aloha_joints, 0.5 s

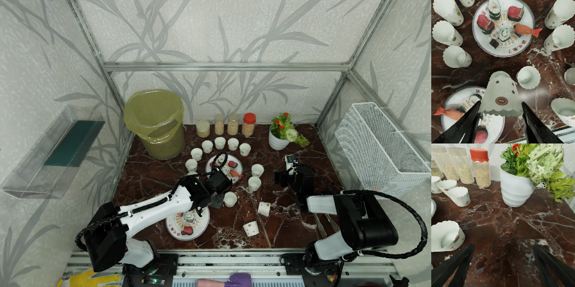R joints 5 89 23 38 1 -6, 382 -272 70, 88 7 -46, 13 -99 9, 94. L joints -52 82 60 -46 -16 -35, 226 73 120, 43 -12 -90, -28 -96 0, 61. Camera -115 56 875, 63 0 -77, 0 -100 0
[-0.914, 1.428, 1.039, -0.804, -0.286, -0.604, 0.65, 0.089, 1.549, 0.396, 0.670, 0.014, -0.108, 1.00]

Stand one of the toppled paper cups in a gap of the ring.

[-0.658, 1.678, 1.385, -1.213, -0.005, -0.647, 0.62, 0.089, 1.549, 0.395, 0.670, 0.014, -0.108, 1.00]
